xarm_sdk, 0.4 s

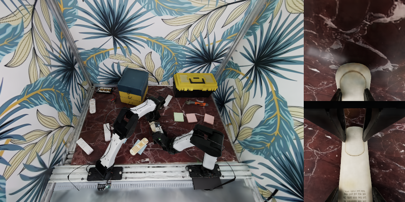R 263 -14 15, 76 25 -60, 32 -95 0, 44. L 345 14 30, 0 1 -100, 33 -95 -1, 28. Camera -113 76 901, 60 -6 -80, -3 -100 5
right.set_servo_cartesian([262.6, -14.4, 14.8, 179.6, -52.9, 18.9])
right.set_gripper_position(393)
left.set_servo_cartesian([344.8, 13.9, 30.1, -179.5, -0.2, 19.0])
left.set_gripper_position(252)

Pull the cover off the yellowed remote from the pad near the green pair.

right.set_servo_cartesian([262.5, -15.9, 13.5, 178.7, -52.6, 19.9])
right.set_gripper_position(0)
left.set_servo_cartesian([354.4, 3.6, 40.4, -194.6, -1.0, 18.8])
left.set_gripper_position(192)
